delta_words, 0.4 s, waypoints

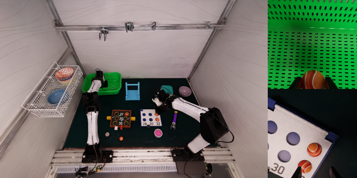R 194 784 432, -13 96 24, 87 0 49, 41. L -316 829 757, -7 83 55, 99 0 12, 33. Camera 874, -1 76 65, 100 1 0

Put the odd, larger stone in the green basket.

R right 0 L left 2 down 10 away 14 tipaway 2 cw 1 close 4
